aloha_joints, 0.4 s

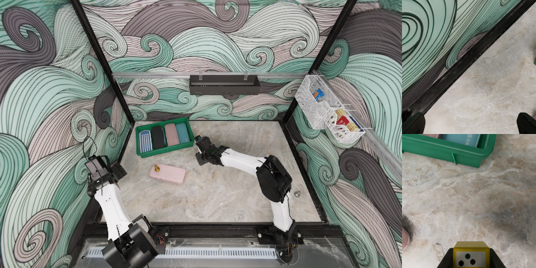R joints 46 117 87 -24 10 13, 380 54 99, 52 30 -80, 50 -87 0, 28. L joints 40 56 46 -39 -3 -4, 211 492 182, 47 46 -75, 70 -71 0, 93. Camera -128 50 895, 65 1 -76, 1 -100 -1
[0.696, 0.978, 0.800, -0.681, -0.053, -0.064, 0.99, 0.797, 2.040, 1.517, -0.418, 0.174, 0.234, 0.30]

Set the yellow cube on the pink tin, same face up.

[0.701, 0.984, 0.812, -0.677, -0.063, -0.065, 1.00, 0.884, 2.125, 1.692, -0.481, 0.145, 0.190, 0.00]
